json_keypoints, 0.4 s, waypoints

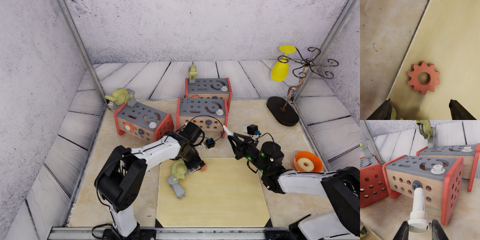R 359 -110 164, 83 54 -13, 51 -84 -19, 26. L 296 44 67, 17 -37 -91, -91 -42 0, 66. Camera -125 94 848, 65 2 -76, 1 -100 -2
{"right": {"points": [259.0, -174.6, 179.8, 346.9, -90.5, 168.5, 370.5, -129.0, 159.6]}, "left": {"points": [275.6, 87.8, 177.0, 257.3, 25.6, 67.3, 335.1, 61.5, 67.5]}}

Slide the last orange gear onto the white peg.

{"right": {"points": [258.8, -173.6, 179.5, 351.3, -96.8, 166.6, 366.7, -122.3, 160.9]}, "left": {"points": [272.6, 85.6, 180.7, 255.5, 19.3, 73.1, 333.2, 56.0, 72.5]}}
